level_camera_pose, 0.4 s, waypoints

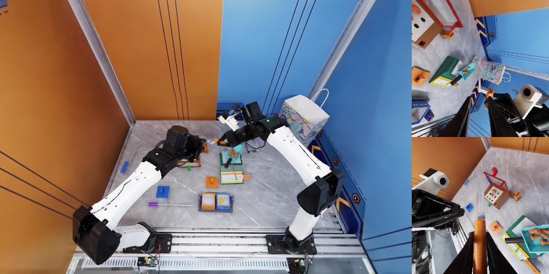R 66 589 464, -73 66 15, 58 49 65, 18. L -16 586 454, 57 50 65, 28 -86 42, 28. Camera 879, 0 76 64, 100 0 0
R516647366427566515558549565018 L496647364557550565528414542028

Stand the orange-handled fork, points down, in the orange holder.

R517647366427567515558549565000 L503654372558551564528414542027
